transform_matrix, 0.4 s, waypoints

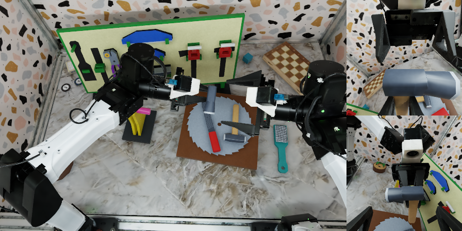R 264 -110 358, 21 96 -17, 93 -15 34, 91. L 302 -67 327, -8 -98 -16, -92 14 -36, 19. Camera -13 -21 860, 44 7 -90, 3 -100 -6
right matrix: -0.299 0.930 0.213 0.264 0.229 -0.147 0.962 -0.110 0.926 0.337 -0.169 0.358; gripper: 0.091
left matrix: -0.380 -0.921 -0.083 0.302 -0.116 0.137 -0.984 -0.067 0.917 -0.365 -0.159 0.327; gripper: 0.019

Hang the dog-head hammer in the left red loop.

right matrix: -0.311 0.923 0.227 0.268 0.257 -0.148 0.955 -0.102 0.915 0.356 -0.191 0.358
left matrix: -0.381 -0.921 -0.083 0.302 -0.116 0.136 -0.984 -0.067 0.917 -0.365 -0.159 0.327; gripper: 0.000
